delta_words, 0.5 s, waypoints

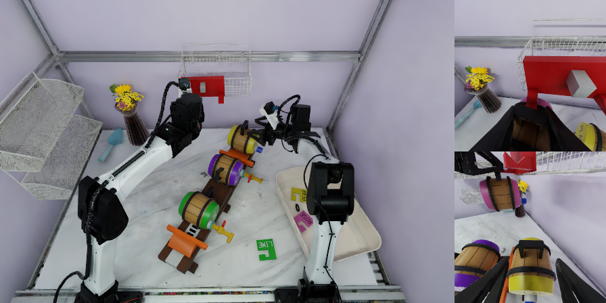R 102 668 671, -86 25 44, 46 1 89, 68. L -141 551 675, -17 23 96, 99 3 17, 46. Camera 884, 0 77 64, 100 0 0

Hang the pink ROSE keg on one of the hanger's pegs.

R right 0 open 1 L up 2 away 6 tipaway 0 close 46
